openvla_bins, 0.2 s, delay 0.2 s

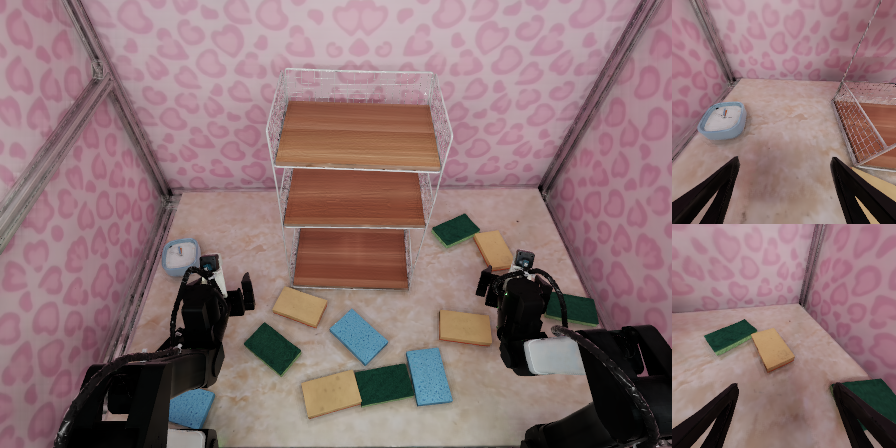R 405 117 910, 35 -49 80, 94 19 -29, 94. L -249 126 901, -4 -50 87, 100 -7 1, 94. Camera 885, -1 -64 -77

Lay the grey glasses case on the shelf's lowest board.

128 128 128 128 128 128 253 146 136 119 126 136 139 255
